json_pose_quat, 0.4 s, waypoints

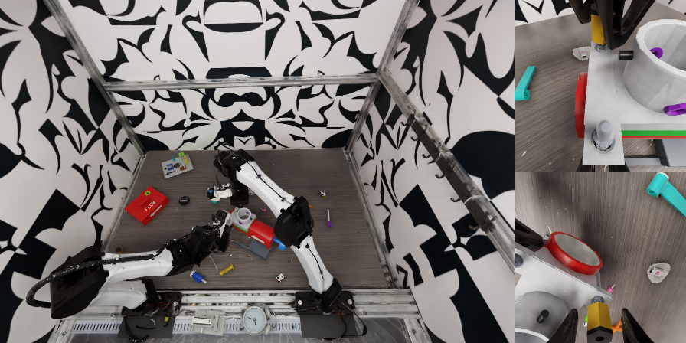R 325 -6 162, 5 3 -100, 99 9 5, 38. L 244 40 101, 74 -45 -51, -52 -86 1, 10. Camera -133 -87 921, 62 1 -78, 0 -100 -2
{"right": {"position": [0.325, -0.006, 0.162], "rotation": [0.008, 0.672, 0.740, 0.027], "gripper": 0.038}, "left": {"position": [0.244, 0.040, 0.101], "rotation": [0.138, 0.836, -0.231, 0.478], "gripper": 0.010}}

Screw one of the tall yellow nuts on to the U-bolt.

{"right": {"position": [0.323, -0.006, 0.162], "rotation": [0.006, 0.675, 0.737, 0.026]}, "left": {"position": [0.243, 0.040, 0.099], "rotation": [0.137, 0.837, -0.232, 0.476], "gripper": 0.000}}
